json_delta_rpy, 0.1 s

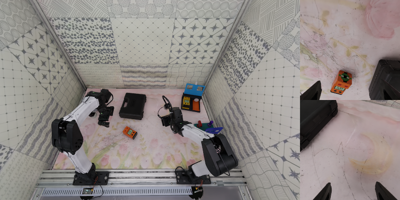R 369 -170 89, 69 25 -68, 35 -94 2, 69. L 326 235 122, -3 -6 -100, 100 -8 -2, 92. Camera -106 -40 878, 63 -1 -78, -1 -100 1

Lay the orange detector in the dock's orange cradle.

{"right": {"position": {"x": -7.6, "y": 12.2, "z": -1.6}, "rotation": {"roll": 0.0, "pitch": 0.3, "yaw": 2.2}, "grip": 0.76}}
